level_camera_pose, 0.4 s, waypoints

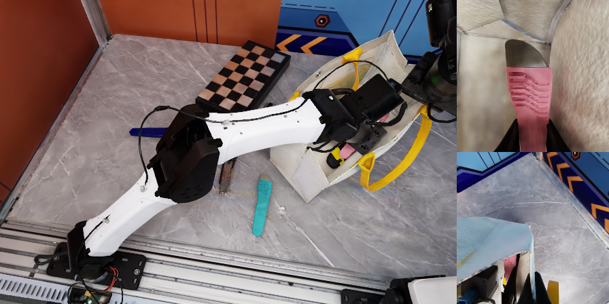R 369 407 396, 39 79 47, 73 4 -68, 4. L 309 557 431, 57 69 44, 62 0 -79, 29. Camera 687, 0 83 56, 100 0 0
R592602349539579547573504432004 L577639358557569544562500421029

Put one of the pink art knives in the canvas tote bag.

R592601350539579548573506432000 L578639358557569545562500421047
